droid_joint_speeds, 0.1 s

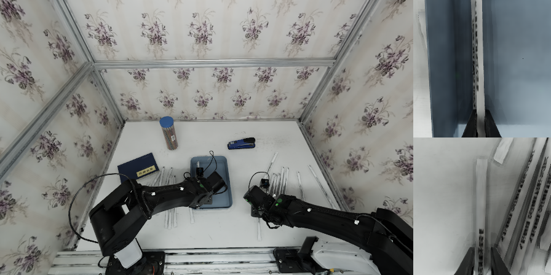R joints 45 77 30 -31 20 53, 192 -182 20, 40 -8 -91, -15 -99 2, 17. L joints -52 100 54 -32 -19 -50, 244 81 26, 38 5 -92, 1 -100 -5, 6. Camera -60 51 789, 65 -1 -76, -2 -100 0

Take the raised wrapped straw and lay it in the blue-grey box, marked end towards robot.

[-0.01, 0.05, -0.03, 0.09, 0.00, -0.01, 0.81, -0.02, 0.00, -0.01, 0.01, -0.03, -0.02, 0.95]
